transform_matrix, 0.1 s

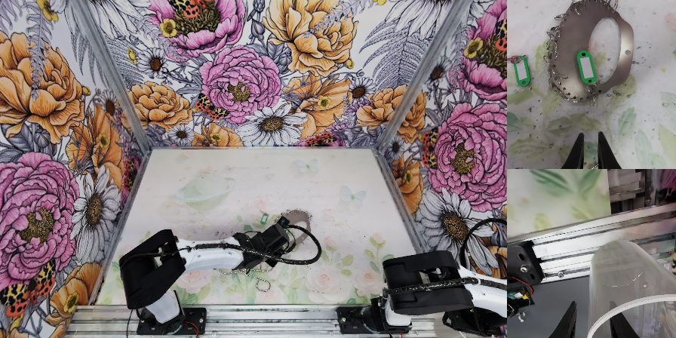R -20 -490 94, 0 -1 -100, -20 -98 1, 31. L 216 -13 58, 47 -36 -81, -64 -77 -3, 13. Camera -138 58 886, 65 0 -76, 0 -100 0
right matrix: 0.981 -0.196 0.004 -0.020 -0.196 -0.981 -0.006 -0.490 0.005 0.005 -1.000 0.094; gripper: 0.031
left matrix: 0.607 -0.641 0.469 0.216 -0.534 -0.767 -0.357 -0.013 0.589 -0.033 -0.808 0.058; gripper: 0.013

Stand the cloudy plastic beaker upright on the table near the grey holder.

right matrix: 0.980 -0.199 0.004 -0.020 -0.199 -0.980 -0.005 -0.490 0.005 0.004 -1.000 0.094; gripper: 0.032
left matrix: 0.606 -0.647 0.463 0.215 -0.519 -0.763 -0.387 -0.018 0.603 -0.006 -0.798 0.073; gripper: 0.015
